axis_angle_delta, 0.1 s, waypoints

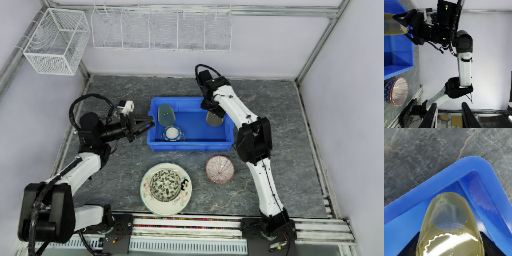R 481 -113 88, 28 -17 -94, -51 -86 1, 64. L 302 138 266, 34 -94 0, 0 0 100, 28. Camera -104 -15 930, 50 1 -86, 3 -100 1

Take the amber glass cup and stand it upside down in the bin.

right position: 0.0 0.1 -0.7; rotation: 0.85 0.52 -0.01 1.2; gripper: 2.4
left position: -0.1 -0.1 0.1; rotation: 0.05 -1.00 -0.08 0.5; gripper: 2.9
